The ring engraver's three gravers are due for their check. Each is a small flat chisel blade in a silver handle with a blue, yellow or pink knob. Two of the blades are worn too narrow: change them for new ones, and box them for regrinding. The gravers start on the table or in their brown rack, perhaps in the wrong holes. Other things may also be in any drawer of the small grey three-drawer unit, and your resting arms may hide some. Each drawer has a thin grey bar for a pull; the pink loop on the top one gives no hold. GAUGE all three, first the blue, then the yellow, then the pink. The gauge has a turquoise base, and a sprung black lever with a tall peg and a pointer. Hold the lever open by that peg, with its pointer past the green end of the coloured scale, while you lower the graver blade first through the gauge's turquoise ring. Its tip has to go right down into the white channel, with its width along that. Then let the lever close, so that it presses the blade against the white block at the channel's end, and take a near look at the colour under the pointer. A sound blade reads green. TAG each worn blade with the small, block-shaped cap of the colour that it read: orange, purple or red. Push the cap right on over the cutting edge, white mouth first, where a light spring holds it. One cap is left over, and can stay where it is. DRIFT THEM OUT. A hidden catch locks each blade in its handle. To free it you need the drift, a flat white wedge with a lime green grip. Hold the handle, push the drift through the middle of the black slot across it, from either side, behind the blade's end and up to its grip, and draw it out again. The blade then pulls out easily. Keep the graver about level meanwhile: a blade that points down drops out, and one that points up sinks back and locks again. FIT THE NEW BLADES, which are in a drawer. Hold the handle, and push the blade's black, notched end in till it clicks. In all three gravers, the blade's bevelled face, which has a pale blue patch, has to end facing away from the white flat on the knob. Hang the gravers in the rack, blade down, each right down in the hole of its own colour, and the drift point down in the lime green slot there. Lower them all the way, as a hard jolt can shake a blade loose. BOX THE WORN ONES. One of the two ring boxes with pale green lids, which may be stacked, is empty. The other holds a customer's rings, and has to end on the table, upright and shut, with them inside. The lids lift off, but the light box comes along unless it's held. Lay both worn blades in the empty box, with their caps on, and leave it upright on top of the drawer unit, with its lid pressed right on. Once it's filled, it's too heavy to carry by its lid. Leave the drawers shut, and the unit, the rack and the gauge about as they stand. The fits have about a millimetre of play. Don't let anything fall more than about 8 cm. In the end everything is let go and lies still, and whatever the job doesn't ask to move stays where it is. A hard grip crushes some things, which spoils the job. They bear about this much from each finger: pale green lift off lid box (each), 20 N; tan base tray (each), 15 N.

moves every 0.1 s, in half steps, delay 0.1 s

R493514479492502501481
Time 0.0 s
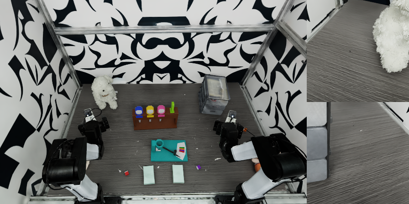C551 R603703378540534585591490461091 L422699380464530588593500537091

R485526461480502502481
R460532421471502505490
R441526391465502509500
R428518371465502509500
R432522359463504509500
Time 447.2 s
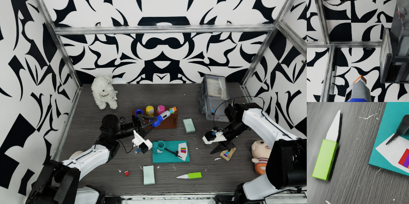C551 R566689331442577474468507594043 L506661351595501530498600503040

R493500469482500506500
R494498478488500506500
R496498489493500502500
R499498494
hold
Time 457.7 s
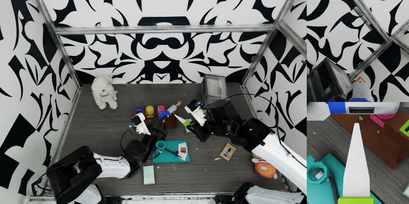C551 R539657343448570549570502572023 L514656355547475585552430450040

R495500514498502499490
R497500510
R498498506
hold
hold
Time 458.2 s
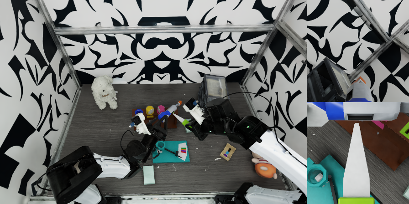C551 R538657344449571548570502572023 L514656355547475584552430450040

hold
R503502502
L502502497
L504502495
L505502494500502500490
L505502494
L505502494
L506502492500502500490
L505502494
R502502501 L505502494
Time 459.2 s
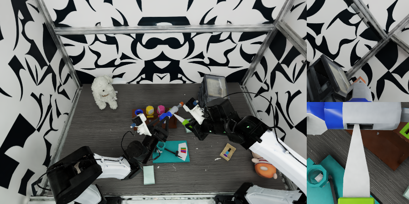C551 R538657344449571548570502571023 L515656354549475584551430449040

L505502494500502500490
L505502494
L505502494
L505502494
L504500495
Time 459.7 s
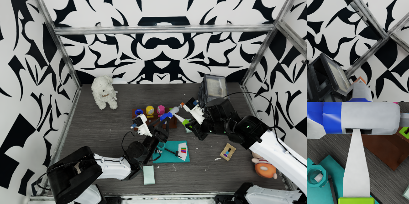C551 R538657344449571548570502571023 L516656353549475583551430449040

L504500495
L504500495
L504500495
L504500495
L502500497
L502500497
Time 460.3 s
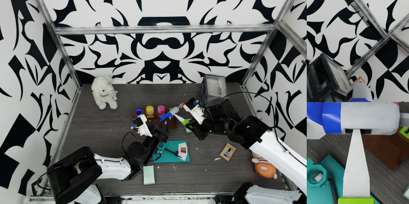C551 R538657344449571548570502571024 L516657353549475584551430450040

L502500497
L502500497
L504500498
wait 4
L504500498
L505500496499500502490
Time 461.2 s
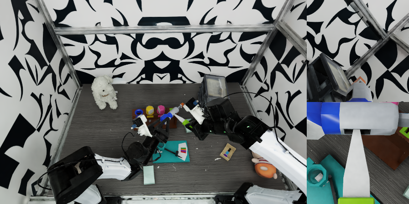C551 R538657344449571548570502571024 L516657353549475584551430450040

L506500495
L509500495
L505500496
L503498500
L500498503498494503490
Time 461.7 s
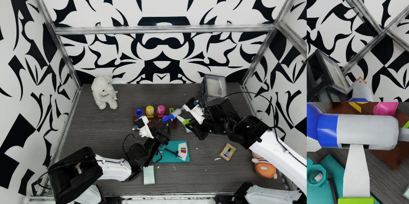C551 R538657344449571548570502571024 L518657351551475582549430448040

L499498504498494503490
L499498507496492502490
L498496509496490502490
L499496507496490502490
L501496506497490500490
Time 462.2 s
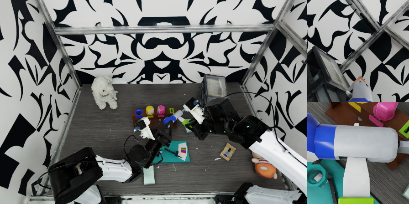C551 R538657344449571548570502571024 L520657349552475582549431447040

L501496506497490500490
L504496505497492500490
L508496503497492500490
L509496502497494500490
L509496502497494500490
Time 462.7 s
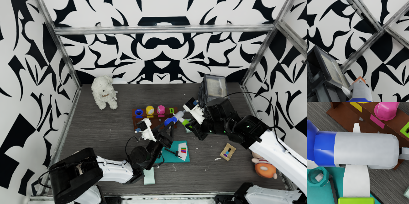C551 R538657344448571548570503571024 L521657347551476582550431448040

L509496502497494500490
L510496500497494500490
L511496499
L510496500
L510496500498494499490
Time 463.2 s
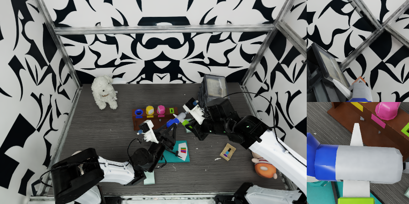C551 R538658344448571547570503572024 L523657346551476582550431449040

L509494502498494499490
L507496501500494500490
L506494502500494500490
L506494502498494499490
L507494501497494500490
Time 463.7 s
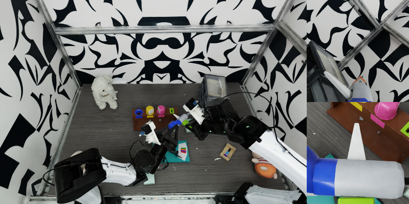C551 R538658344449571548570503571024 L524657344551476583551431449040

L507494501
L511494499
L512494497
L512494497
L511496499
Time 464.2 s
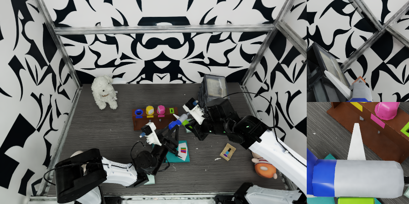C551 R538658344449571548570503572024 L525657344549477584552430450040

L511494499
L511494499
L511494499
L511496499
L510496500
